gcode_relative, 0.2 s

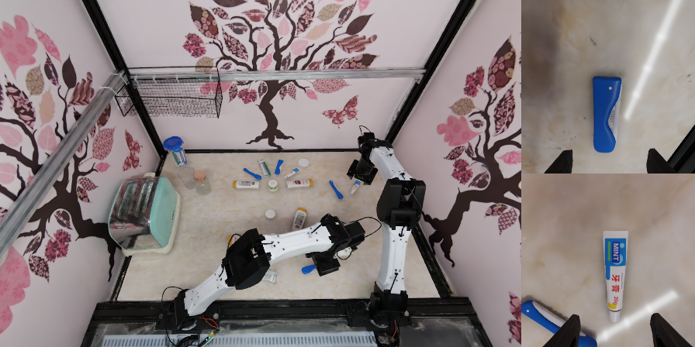R 500 -363 69, 17 -12 -98, -58 -81 0, 54. L 146 -132 62, 1 -1 -100, -96 -27 0, 56. Camera -127 63 881, 64 0 -77, -1 -100 -1

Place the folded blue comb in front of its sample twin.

T1 G91 G1 X0.0 Y0.0 Z0.0 A0.0 B0.0 C0.0 S53.4
T2 G91 G1 X0.3 Y-0.3 Z0.1 A-0.1 B-0.1 C0.1 S57.1
